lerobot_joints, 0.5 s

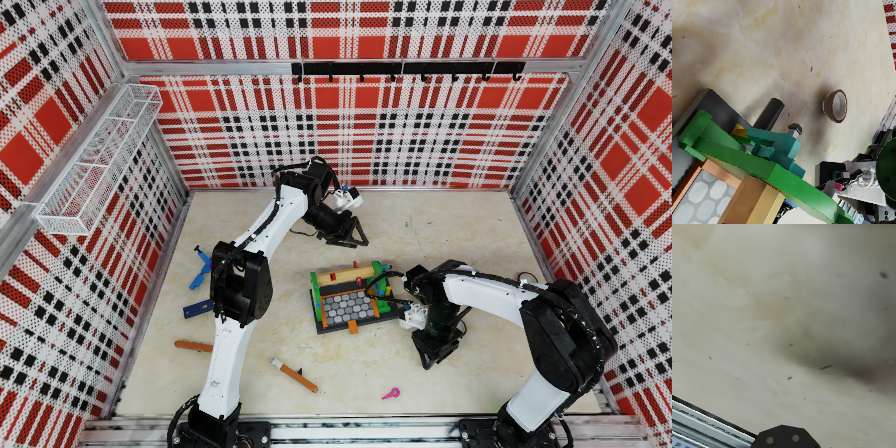R joints 32 98 57 -68 -15 -3, 150 -162 48, -41 4 -91, 48 -84 -25, 29. L joints -22 132 127 -73 49 0, 401 4 178, -15 -74 -65, -40 -56 73, 38. Camera -121 64 886, 64 -1 -77, -1 -100 0
{"right_j1.pos": 32.5, "right_j2.pos": 98.3, "right_j3.pos": 56.8, "right_j4.pos": -68.4, "right_j5.pos": -15.0, "right_j6.pos": -2.9, "right_grip.pos": 32, "left_j1.pos": -21.9, "left_j2.pos": 131.9, "left_j3.pos": 126.9, "left_j4.pos": -72.9, "left_j5.pos": 48.7, "left_j6.pos": -0.3, "left_grip.pos": 42}

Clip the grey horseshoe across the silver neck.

{"right_j1.pos": -5.4, "right_j2.pos": 99.1, "right_j3.pos": 63.2, "right_j4.pos": -72.9, "right_j5.pos": -34.9, "right_j6.pos": -64.6, "right_grip.pos": 0, "left_j1.pos": -21.9, "left_j2.pos": 131.9, "left_j3.pos": 126.9, "left_j4.pos": -72.9, "left_j5.pos": 48.7, "left_j6.pos": -0.3, "left_grip.pos": 43}
